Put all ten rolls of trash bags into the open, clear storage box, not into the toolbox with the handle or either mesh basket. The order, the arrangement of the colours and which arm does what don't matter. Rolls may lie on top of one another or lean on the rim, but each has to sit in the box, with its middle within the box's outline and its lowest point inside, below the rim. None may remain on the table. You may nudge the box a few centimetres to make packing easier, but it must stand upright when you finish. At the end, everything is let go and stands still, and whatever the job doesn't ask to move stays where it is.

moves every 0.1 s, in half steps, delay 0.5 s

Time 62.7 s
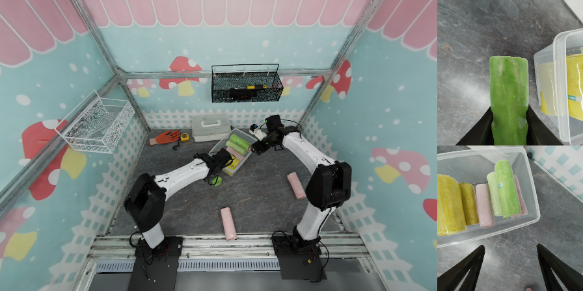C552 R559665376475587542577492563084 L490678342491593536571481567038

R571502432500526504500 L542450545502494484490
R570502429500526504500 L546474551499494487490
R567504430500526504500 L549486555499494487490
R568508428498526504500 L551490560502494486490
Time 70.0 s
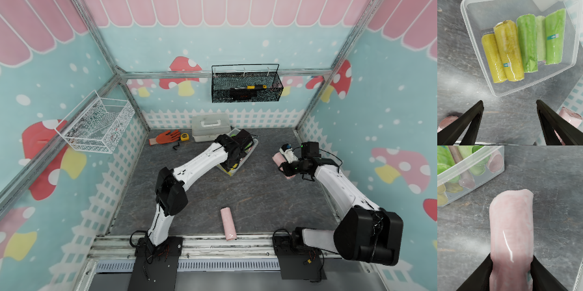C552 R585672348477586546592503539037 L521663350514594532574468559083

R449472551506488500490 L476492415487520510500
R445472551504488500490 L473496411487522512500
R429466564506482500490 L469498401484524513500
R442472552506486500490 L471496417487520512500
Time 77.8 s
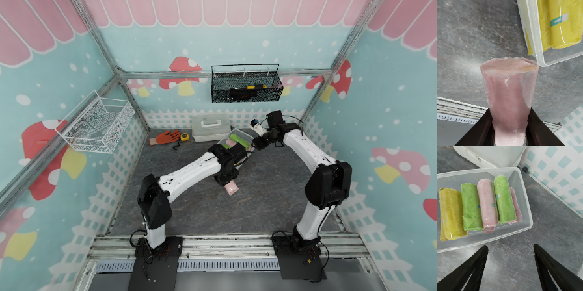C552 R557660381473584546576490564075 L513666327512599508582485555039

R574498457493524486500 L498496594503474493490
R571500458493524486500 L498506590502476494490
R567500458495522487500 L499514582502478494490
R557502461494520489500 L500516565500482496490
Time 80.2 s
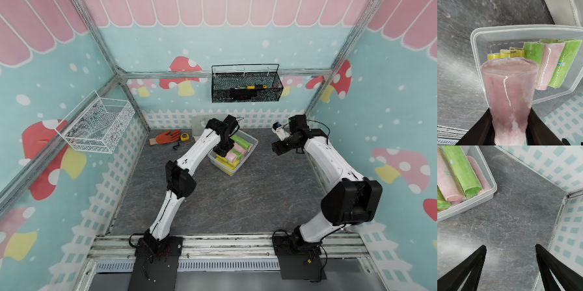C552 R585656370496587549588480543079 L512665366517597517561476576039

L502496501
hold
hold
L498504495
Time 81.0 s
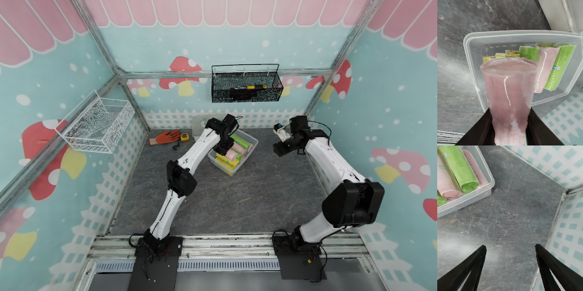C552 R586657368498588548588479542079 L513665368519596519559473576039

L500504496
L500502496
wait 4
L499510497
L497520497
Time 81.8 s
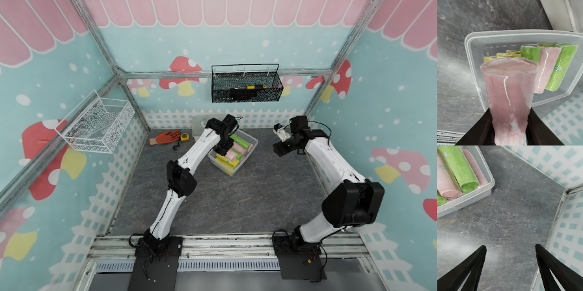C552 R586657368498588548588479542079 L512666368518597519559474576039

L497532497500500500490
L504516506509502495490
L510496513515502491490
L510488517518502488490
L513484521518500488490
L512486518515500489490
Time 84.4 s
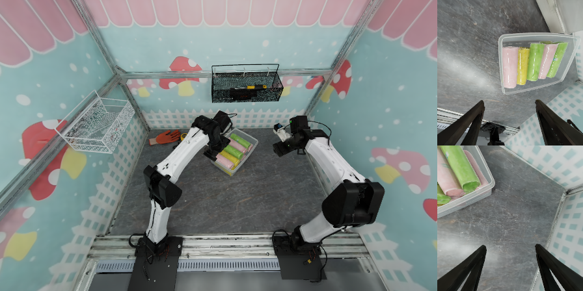C552 R586657368498587548588479542079 L504651356520596520559472576080

L496488500
L497488501
L497494501
hold
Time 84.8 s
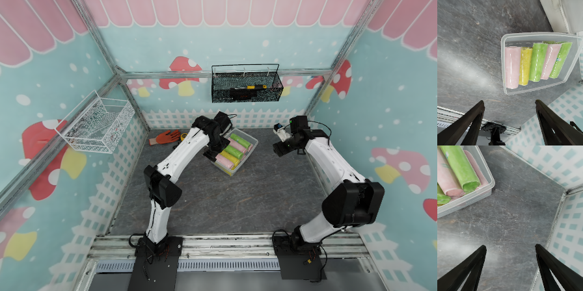C552 R586657368498587548588479542079 L503652355519596519559473576080

hold
hold
hold
hold
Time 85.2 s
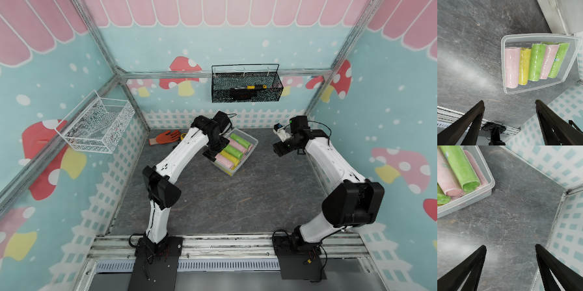C552 R586657368498587548588479542079 L503650355519596520559472576080

hold
hold
hold
hold
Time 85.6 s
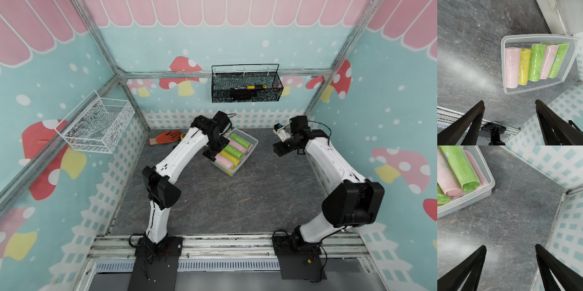C552 R586657368498587548588479542079 L503650355519596521559472576080

hold
hold
hold
hold
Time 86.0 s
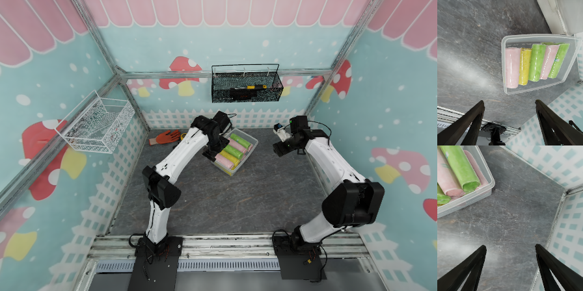C552 R586657368498587548588479542079 L503650355519596520559472576080

done
